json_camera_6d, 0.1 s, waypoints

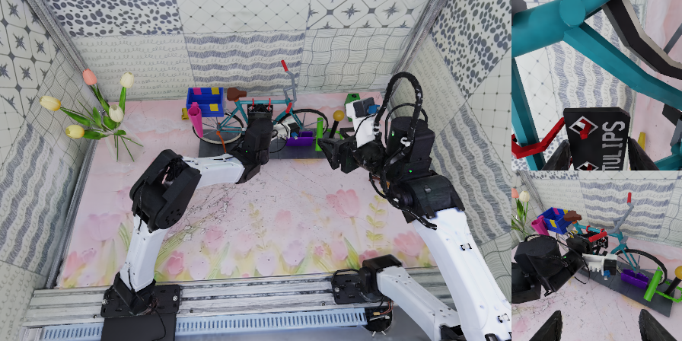R 179 -76 671, -54 -45 71, 84 -37 40, 61. L 15 -177 905, 4 -76 64, 1 64 76, 45. Camera 858, -1 -51 -86
{"right": {"position": [0.179, -0.076, 0.671], "rotation": [-0.089, -0.812, -0.577, 0.838, -0.374, 0.397], "gripper": 0.061}, "left": {"position": [0.015, -0.177, 0.905], "rotation": [0.999, 0.024, -0.036, 0.012, 0.644, 0.765], "gripper": 0.045}}

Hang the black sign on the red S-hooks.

{"right": {"position": [0.179, -0.076, 0.671], "rotation": [-0.085, -0.816, -0.572, 0.840, -0.367, 0.399], "gripper": 0.061}, "left": {"position": [0.013, -0.169, 0.907], "rotation": [1.000, 0.018, -0.019, 0.003, 0.650, 0.760], "gripper": 0.000}}
